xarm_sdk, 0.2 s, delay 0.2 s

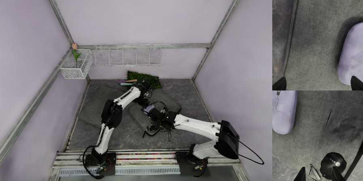R 220 -74 102, 43 10 -90, -49 -80 -33, 34. L 375 23 93, 13 -8 -99, -58 -82 -1, 88. Camera -119 72 875, 64 -1 -77, -2 -100 0
right.set_servo_cartesian([219.8, -73.7, 102.1, -159.8, -17.1, -37.7])
right.set_gripper_position(320)
left.set_servo_cartesian([375.0, 22.6, 92.7, -179.3, -9.0, -35.3])
left.set_gripper_position(816)

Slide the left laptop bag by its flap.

right.set_servo_cartesian([204.6, -148.1, 82.4, -170.8, -13.4, -37.4])
left.set_servo_cartesian([372.5, 76.0, 117.4, -179.8, -9.2, -33.7])
left.set_gripper_position(819)
